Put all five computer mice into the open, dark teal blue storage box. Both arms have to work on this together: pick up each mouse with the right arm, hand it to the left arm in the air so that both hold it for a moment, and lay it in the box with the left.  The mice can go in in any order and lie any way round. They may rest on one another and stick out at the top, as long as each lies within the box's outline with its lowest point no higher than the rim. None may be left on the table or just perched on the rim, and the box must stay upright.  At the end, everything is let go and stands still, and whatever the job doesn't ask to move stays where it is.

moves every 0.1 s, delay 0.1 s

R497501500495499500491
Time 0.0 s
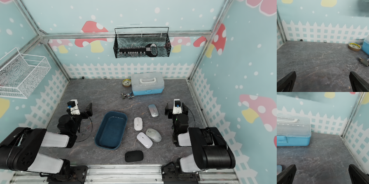C551 R561667357511513598598483491093 L409666355502511599600492499093

R495501500490498500491
R487501501483497501495
R479503502477496501500
R472515500471495501500
R471528495465496501500
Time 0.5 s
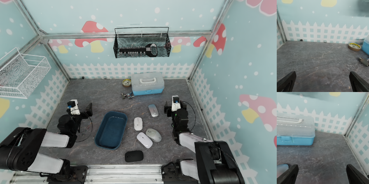C551 R557663359506523597598483498085 L409666355502511599600492499093

R472537491462498501500
R473535489463498501500
R473532489464499500500
R474533488465499500500
R474532487465499499500
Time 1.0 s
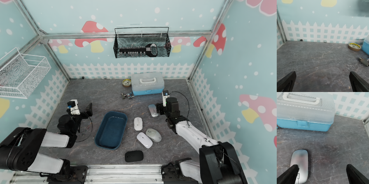C551 R543669360498557582598486512085 L409666355502511599600492499093

R476528486467499499500
R484520487475500500500
R486517486477500500500
R487516486478499500500
R485514490480498501500
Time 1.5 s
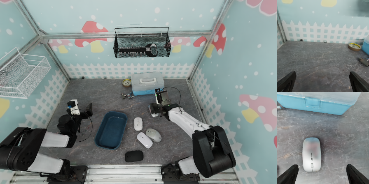C551 R535676359498580560598489519085 L409666355502511599600492499093

R487511490484499501500
R490510489484499501500
R491509490483498501500
R491509492483498501500
R492509491483498501500
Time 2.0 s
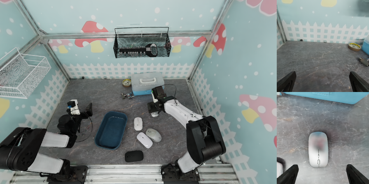C551 R531679358496589544597493522085 L409666355502511599600492499093

R495510489481498501500
R496510489480498501500
R498508489484498501500
R501506488489499500500
R503504488492499500500
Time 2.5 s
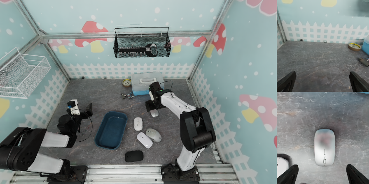C551 R527681358494595529597498526085 L409666355502511599600492499093

R502502492495499500500
R502501494496499500500
R502501495496499500500
R502500496497499500500
hold
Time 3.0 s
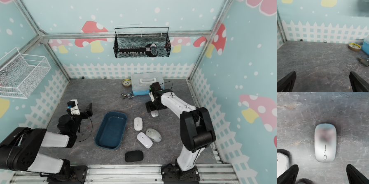C551 R528682356494597525597500526085 L409666355502511599600492499093

hold
hold
hold
hold
hold
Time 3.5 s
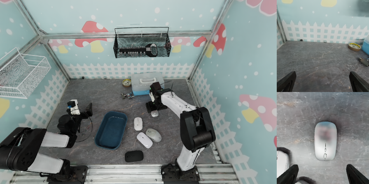C551 R528682355494597523596500527085 L409666355502511599600492499093

R502506504
R503512507
R504522507
R503527507
R501529504
R501527502
R500519501
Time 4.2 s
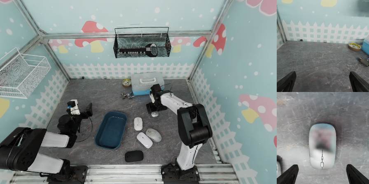C551 R530690357494597522596500527085 L409666355502511599600492499093

R500515501
R500513501
R500515499
R501516498
R501516497
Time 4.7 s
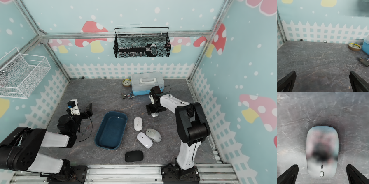C551 R529694358494597524596500527085 L409666355502511599600492499093

R501515497
R501514497
R501511497
R501508497
R501507496
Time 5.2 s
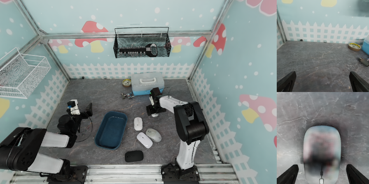C551 R529697358493597524596500527085 L409666355502511599600492499093

R501506496
R501507495
R501506495
R501505496
R501502498
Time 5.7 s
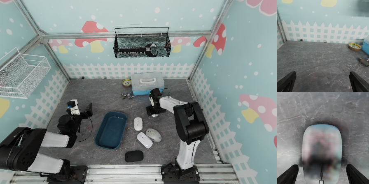C551 R530699357494597523596500527085 L409666355502511599600492499093

R500501500
hold
hold
hold
R500500500500501500460 L502499500498502497500
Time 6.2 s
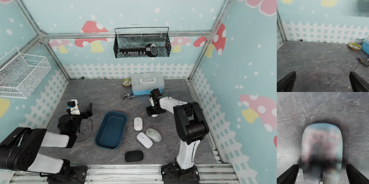C551 R530699357493597524596500527085 L409666355502511599600492499093

R500500499500501500460 L504498500496504494500
R500500500500501500460 L511494499493508490500
R500500500500501500460 L516489500491510486500
R500500500500501500460 L521487501489512484500
R500500500500500499460 L525491501487513482500
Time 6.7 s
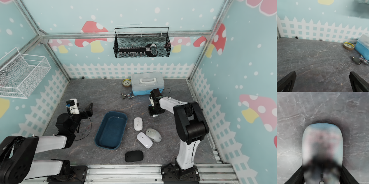C551 R530699357493597524596500527055 L412663355510515598598484493093

R500491500 L527497499485513482500
R500482499 L528499498483514482500
R498468499499501504490 L528496497485513483500
R495453500499501508490 L527493497487513484500
R494448502501502509490 L523493497490511486500
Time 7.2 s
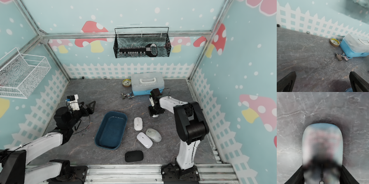C551 R530698356493598521596501527055 L420661355527526593591462484093

R488443502502502515490 L524493497490511486500
R482443497500503519490 L525490497490511486500
R482452495499502518490 L523488498493510488500
R476454493499502521490 L524488498492511486500
R470454491499503524490 L526490497491512485500
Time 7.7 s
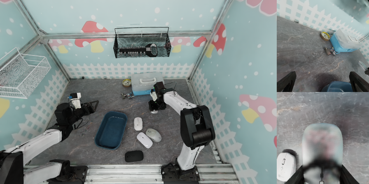C551 R526683356478596519596517523055 L427660354541532586582446481093

R465450491499503528490 L530491498490513483500
R462445493499504530490 L532493498489514482500
R461445494500504531490 L532494497488514482500
R461446493500504532490 L531493497488514481500
R460450493500503532490 L532491497489514481500
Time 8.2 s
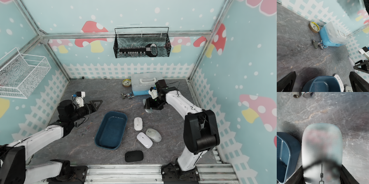C551 R515672352452586516588546516055 L436660353558533575567429479093

R460456492500503532490 L532490497489514481500
R459464491500502532490 L532488498490514481500
R459469491500502533490 L531485499492514481500
R457470492502502533490 L531484499492514481500
R457468495504502534490 L531484498492515481500
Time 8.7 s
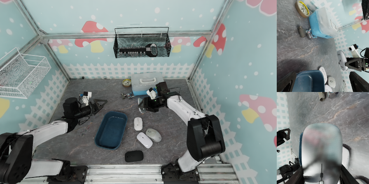C551 R504667348428567516569573504055 L446662352574530560547413485093

R457466497505502534490 L531483498492515480500
R457463499506502535490 L530482498493514480500
R458460500507502535490 L530482498493514480500
R459458500508502535490 L530481498493514480500
R461458501508502535490 L528480499493514481500
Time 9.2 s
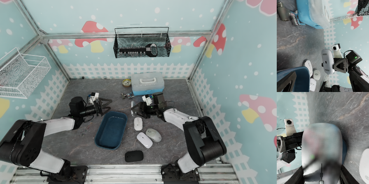C551 R491668343411541519541591494055 L456662351587519545524403495093

R464461501508502534490 L526480498494514481500
R470463501508502530490 L522481498495512484500
R475461501509502526490 L519482498497511486500
R482459504511503520490 L516482498499508490500
R487463504511502515490 L514484499501506493500
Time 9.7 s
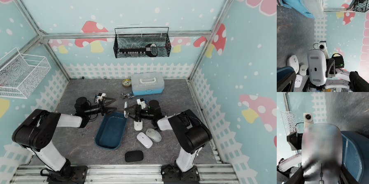C551 R480665341403514521512599490055 L464661351594507532505400504093

R491470503510502510490 L515487499502504496500
R493478502508502507490 L518490501503503497500
R492483502507502505490 L520493502502502498500
R492485502506501504490 L520495504
R493487503506501503490 L517495505
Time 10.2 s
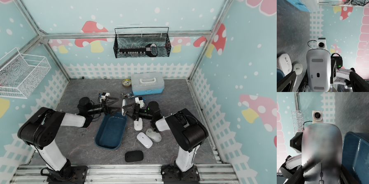C551 R477660341403505522504600494055 L470658350596502527501400504093

R493487503506501503490 L513495506
R493486504506501503490 L511496507
R493485504506501503490 L511496507
R493485504507501503490 L512497506
R493484504507501503490 L512497505
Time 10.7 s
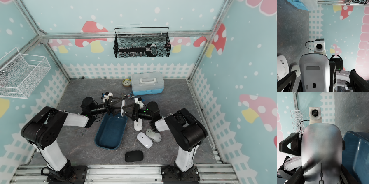C551 R476661340403505522504600493055 L474658350596502527501400504093

R493484504507501503490 L510497505
R493484505507501503490 L507497506
R494484505507501503490 L504497506
R494484505507501503490 L503498505
R494484505507501503490 L503499504
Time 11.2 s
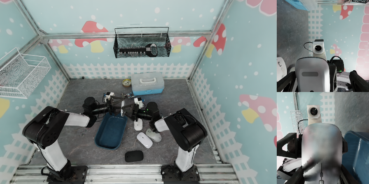C551 R476661340403505522504600493055 L477658350596502527501400503093

R494485505507501503490 L503499504
R495486504506501503490 L503498503
R498490503505501502490 L502498502
R499495502503501501490
R500497501
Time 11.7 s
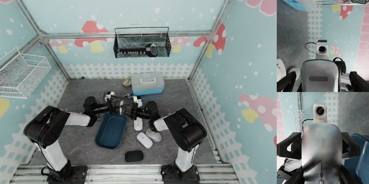C551 R474658341403502523502600497055 L477657351596501528500400502093

hold
hold
hold
L500500500500500500460
L500500500500500500460
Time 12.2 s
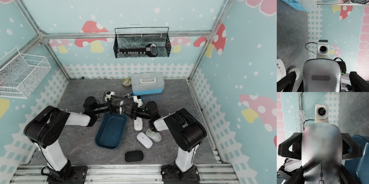C551 R474657342403502524501600498055 L477657351596501528500400503084

L500500500500500500460
L500500500500500500460
L500500500500500500460
L500500500500500500460
hold
